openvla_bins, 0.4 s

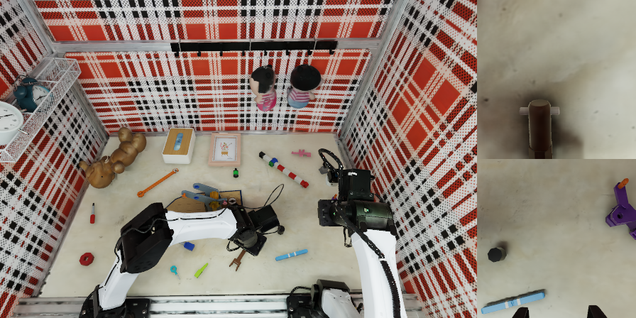R 260 154 733, 0 17 98, 100 -1 0, 37. L 43 294 870, 14 50 85, 83 42 -38, 33. Camera 879, -1 -64 -77

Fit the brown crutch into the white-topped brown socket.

128 128 128 128 128 128 98 127 128 128 128 128 128 89
